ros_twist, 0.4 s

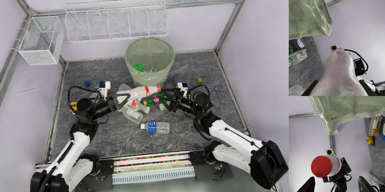R 260 -72 266, 54 84 2, -11 9 -99, 62. L 252 92 288, 40 -92 1, -33 -13 93, 52. Camera -110 32 940, 48 -2 -87, -9 -100 -2

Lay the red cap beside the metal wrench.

right_twist: {linear: {x: -0.028, y: -0.002, z: 0.004}, angular: {x: 0.09, y: -0.09, z: 0.35}}
right_gripper: {position: 0.062}
left_twist: {linear: {x: 0.011, y: 0.001, z: 0.014}, angular: {x: 0.05, y: 0.01, z: -0.24}}
left_gripper: {position: 0.011}
